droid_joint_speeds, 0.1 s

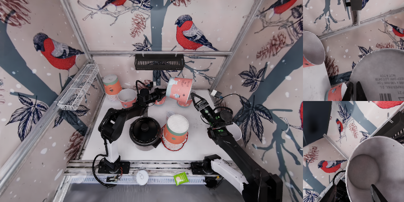R joints 12 49 34 35 -22 56, 298 -180 385, 78 54 31, 57 -41 -71, 49. L joints -30 108 71 45 32 -79, 429 -48 296, 47 -88 11, -29 -3 96, 4. Camera -152 55 849, 66 1 -75, 1 -100 0

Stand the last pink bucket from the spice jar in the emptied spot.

[0.18, 0.31, 0.13, 0.14, 0.19, -0.08, 0.45, 0.00, 0.00, 0.00, 0.00, 0.00, 0.00, 0.99]
